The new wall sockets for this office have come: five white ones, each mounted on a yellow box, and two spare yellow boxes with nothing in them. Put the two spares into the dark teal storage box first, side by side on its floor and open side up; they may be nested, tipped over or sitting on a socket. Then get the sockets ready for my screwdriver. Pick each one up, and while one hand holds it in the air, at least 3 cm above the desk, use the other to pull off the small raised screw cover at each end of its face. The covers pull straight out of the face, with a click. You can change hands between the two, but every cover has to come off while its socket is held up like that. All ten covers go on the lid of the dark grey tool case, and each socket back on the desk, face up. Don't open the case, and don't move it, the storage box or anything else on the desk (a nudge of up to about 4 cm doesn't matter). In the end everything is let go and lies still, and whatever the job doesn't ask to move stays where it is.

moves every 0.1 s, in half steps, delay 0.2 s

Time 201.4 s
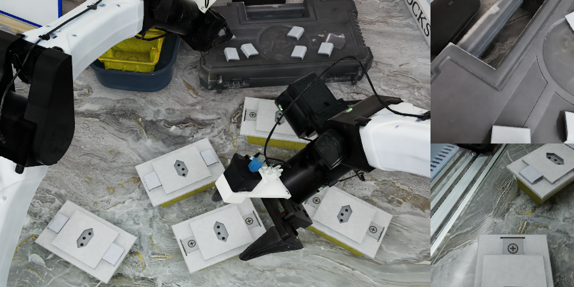C557 R500662320424556468465506593089 L501665422559569543561497421039

R405458539514576514500 L504426492509504495500
R405450542515580518500 L504430492509504495500
R405446542515582521500 L503430495509504495500
R409442541514582523500 L503430495509504495500
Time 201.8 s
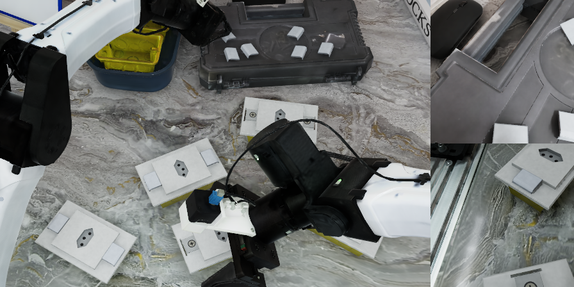C557 R489665314422561487488505599089 L500663422559569543561497421039

R433440551512568524500 L503434495511504494500
R441444551512564524500 L505444496509504495500
R444446549512560524500 L505468496506504498500
R441444539512554524500 L503500497
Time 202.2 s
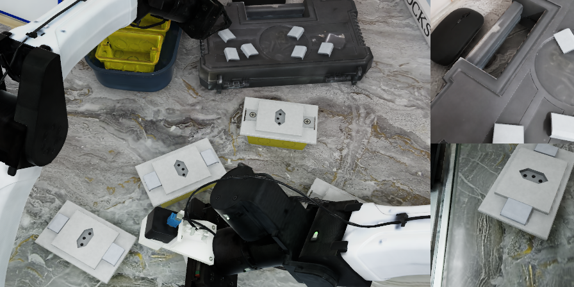C557 R480666312422562509513501599089 L500655422560566545561499421039

R444436536510544525500 L503522497
R448428543510542528500 L503524497
R451428541510538528500 L502524499
R453434534510534528500 L502522499
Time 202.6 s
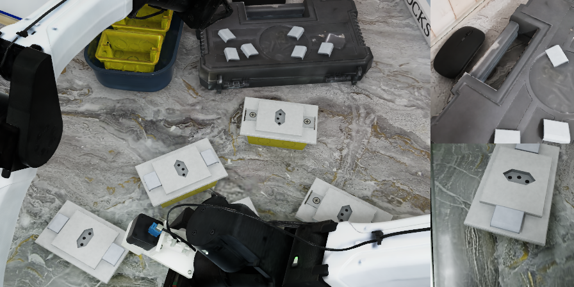C557 R476667312425563523528498596089 L501652421561565546560500420039

R455438530509532526500 L502522499
R457436530509532526500 L502522499
R456434529507530528500 L502522499
R458434527507528528500 L502520499
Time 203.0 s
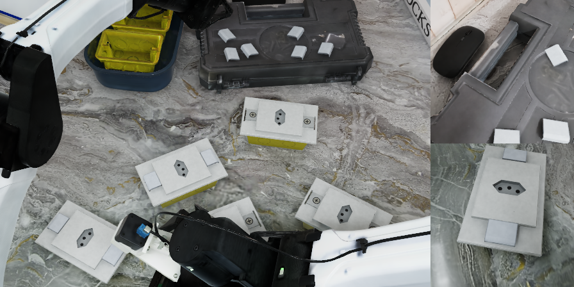C557 R473667311428562530536496593089 L501652421561565546560500420039

R465438529507524528500 L500518500
R470438530508520525500 L500512500
R473438530506516526500 L502504499
R470436527506514526500
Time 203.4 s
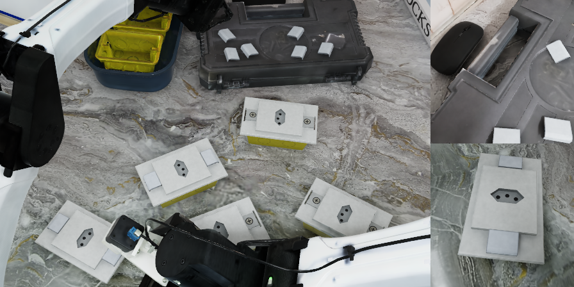C557 R471667311429561535541496591089 L501654421561566545560499420039

R470438527506514526500
R470438527506514526500
R472442523506512523500
R480456517505508519500
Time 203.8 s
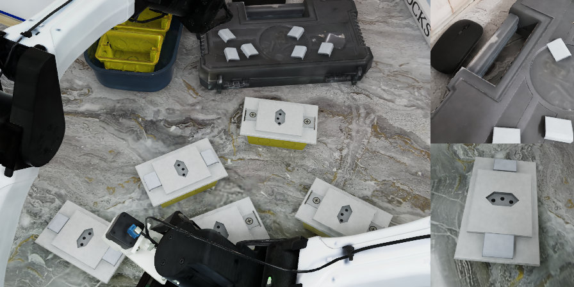C557 R470664313428558538544496590089 L501654421561566545560499420039

R490472510503504513500
R497486505502502506500
R501494502
hold
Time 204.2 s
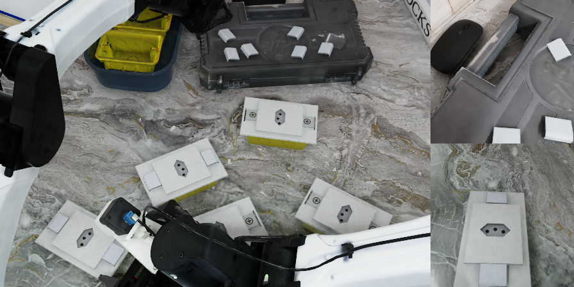C557 R467659315425552542547498588089 L501654421561566545560499420039

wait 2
R487510506
R471518511
R448534519
R440548521
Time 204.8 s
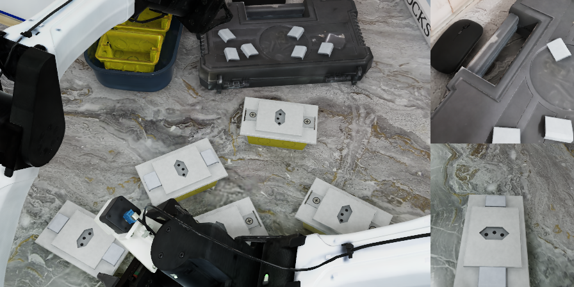C557 R466659315425551542548498588089 L501655421561566544560499420039

R445552522
R462536516
R468528511
R474526509
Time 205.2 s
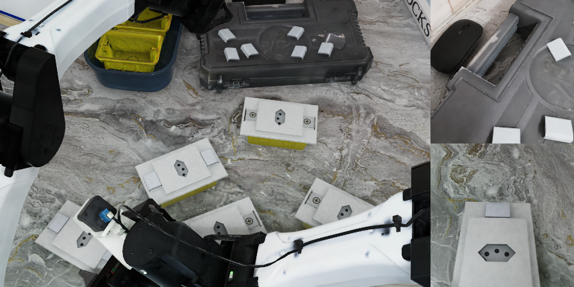C557 R458666319426552543549498587089 L501655421561566544560499420039

R476532509
R482536507
R484532506
R484528506
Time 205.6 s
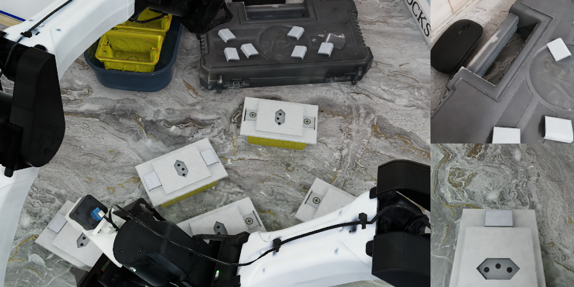C557 R455669320425551543549499587089 L501655421561566544560499420039

R484526506
R485530504
R487528503500494497500
R491524502500496497500
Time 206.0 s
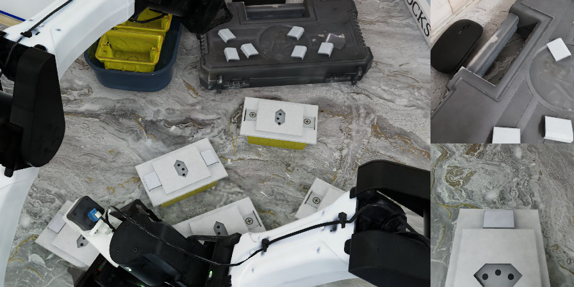C557 R454671321425551543549499587089 L501655421561566544560499420039

R494520502500496497500
R496516501502496496500
R496518501502496496500
R497518500501496494500
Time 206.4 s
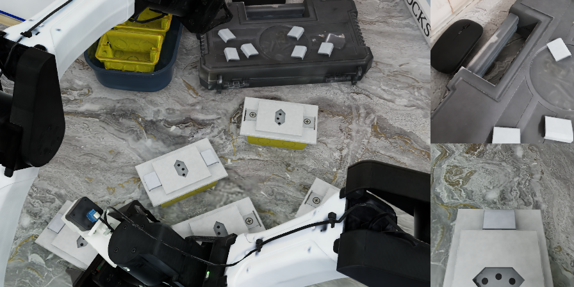C557 R453672321425550542549500587089 L501655421561566544560499420039

R497518500501496494500
R497518500501496494500
R500514500
R502508499
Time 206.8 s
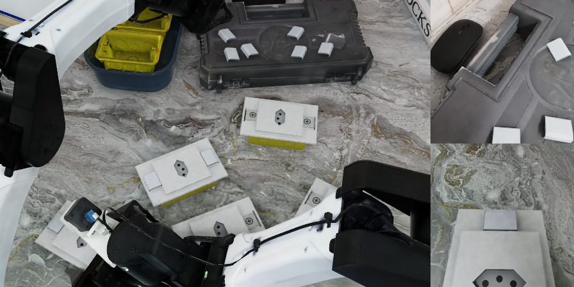C557 R452673321425551542548499588089 L501655421561566544560499420039

hold
hold
hold
R502500499500500500460
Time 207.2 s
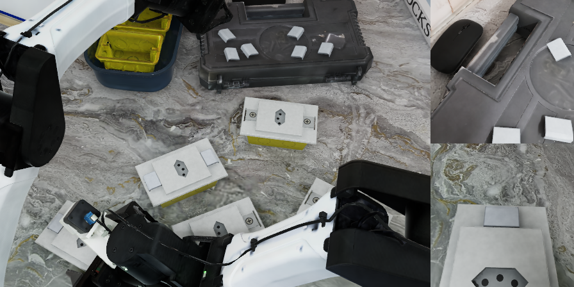C557 R452674321425552541547498588089 L501655421561566544560499420039

R502500499500500500460
R502502499500500500460
R502502499500500500460
R502502499500500500460
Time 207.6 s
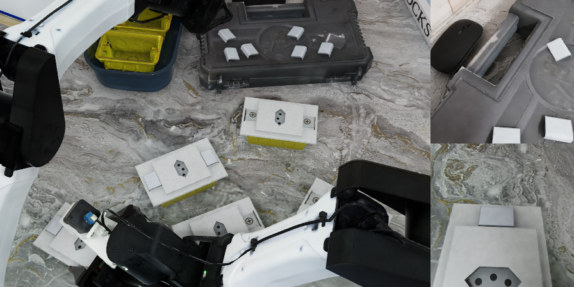C557 R452674321425552541547498588077 L501655421561566544560499420039

R502480499 L489496478500506500500
R502460499 L481492456500512500500
R502434499 L474484431502518499500
R500410500 L470456426508522494500
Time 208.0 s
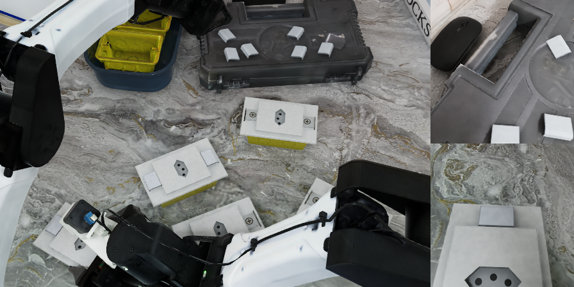C557 R453674321425552541547498588077 L499658418560569541559497419039

R496388501 L470438429514526491500
R490392503500500510490 L479438450515522490500
R500402510502496512490 L481450448514522491500
R513420515502492509490 L479466437509524492500
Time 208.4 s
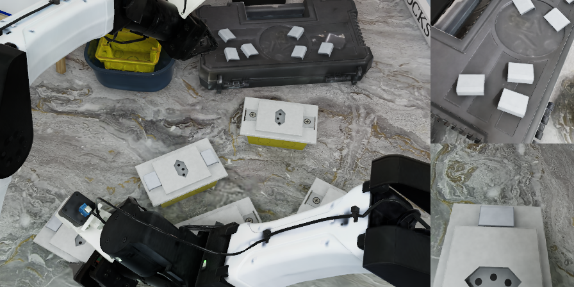C557 R453665321427555540547497588077 L494655405563569535551497414039

R525424521501490507490 L473474421506526495500
R521430519502492509490 L477470438508522494500
R531440521502484509490 L478464435508524494505
R540454526502476509490 L474468428506526495505
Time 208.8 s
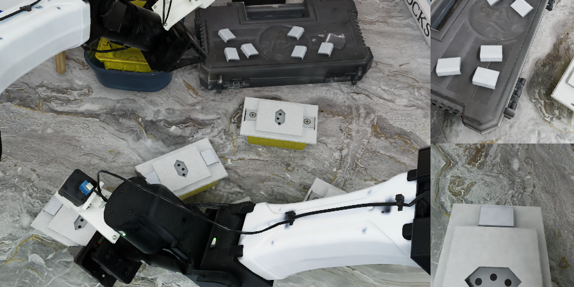C557 R456658325426555538545498589077 L490653395567568530543498410039

R555464535502472506490 L468476412502528496500
R544466525504476507490 L474480428501524494500
R538462518505470509490 L476480424501524494500
R540460516503466510490 L475482420501524494500
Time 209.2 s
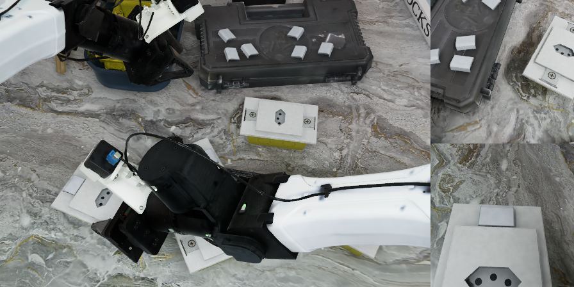C557 R465657333424556533539499592077 L485649385570567524533500406043

R548462520503462510490 L468484405497526497500
R541462518503470510490 L475480422499522496500
R541464512503468510490 L475480422499524496500
R542466510503464510490 L473484414498526494500
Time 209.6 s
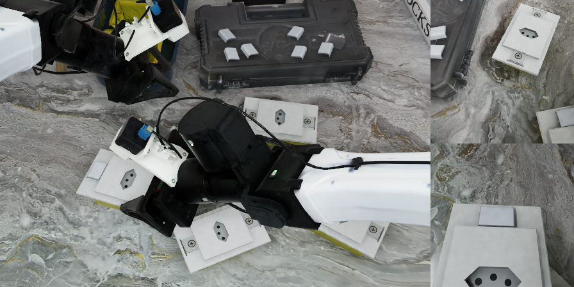C557 R473655340421556524529500596077 L481647374572567518524500403043

R545466510503462510490 L469488406495526497500
R541464512505466509490 L474488415496524495500
R529458504506468511490 L480486426496522495500
R517452499507470512490 L482492434495518494500
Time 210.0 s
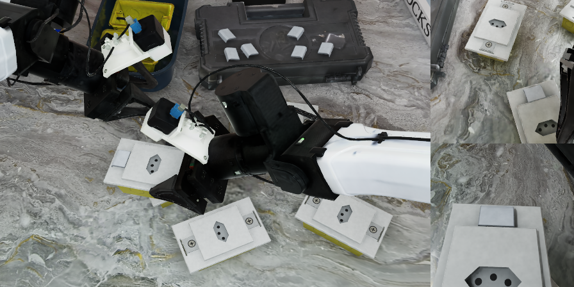C557 R481656345419556514519502598077 L476644364573567512514502401043

R513454500506472513490 L484494440493516495500
R512460498505476512490 L488494448493514495500
R510464500503480510490 L491492455493512495500
R506470498502482509490 L492494460492510494500
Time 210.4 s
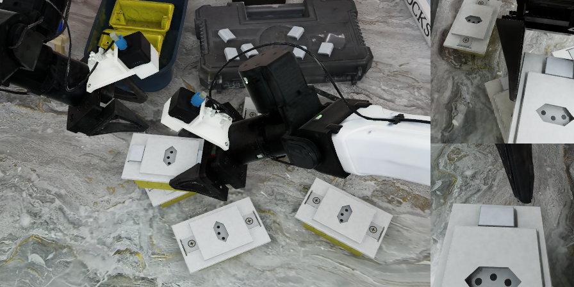C557 R485654347416554507509501600077 L473643357574567507507502400043

R503472497502484509490 L491494461492508494500
R504476499501484507490 L492494462492508494500
R504480499501486507490 L493492464494508492500
R504480499499486506490 L496492467494506492500
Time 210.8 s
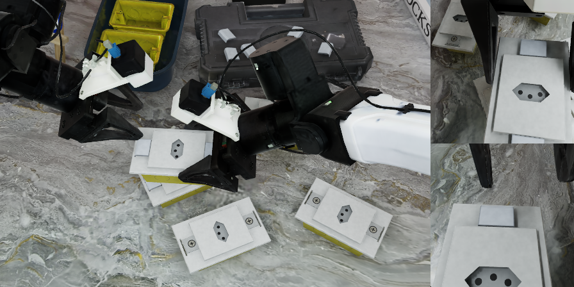C557 R487652348416553504505500600077 L472643353574567504504502400043

R501480494499488506490 L497494471492506494500
R496480493498490507490 L499494477492504494500
R494480492499492508490 L500496482493502495500
R494482492499492508490 L500494484495502494500
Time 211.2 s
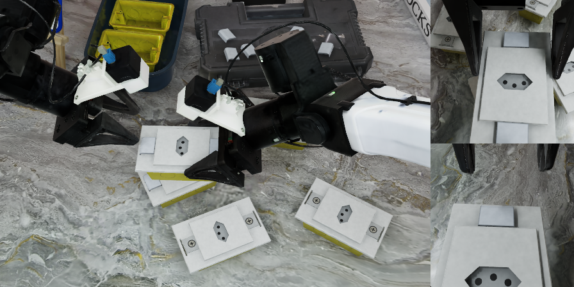C557 R488652349416554502502500600077 L471643352574567502501502400043

R494482492499494508490 L501494486495502494500
R495482494501494507490 L500494484495502494500
R495484497499494506490 L501496486495502494500
R496486498501496504490 L501498489495500497500
